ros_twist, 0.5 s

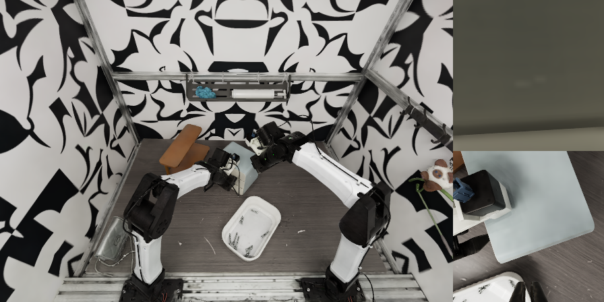R 383 -62 217, 41 26 -88, 53 -85 0, 4. L 405 44 84, 43 -37 -82, -66 -75 0, 49. Camera -120 75 820, 69 -2 -72, -1 -100 2

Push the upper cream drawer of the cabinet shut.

right_twist: {linear: {x: 0.000, y: 0.000, z: 0.000}, angular: {x: 0.00, y: 0.00, z: 0.00}}
right_gripper: {position: 0.003}
left_twist: {linear: {x: -0.033, y: 0.021, z: 0.049}, angular: {x: 0.00, y: 0.01, z: -0.01}}
left_gripper: {position: 0.050}
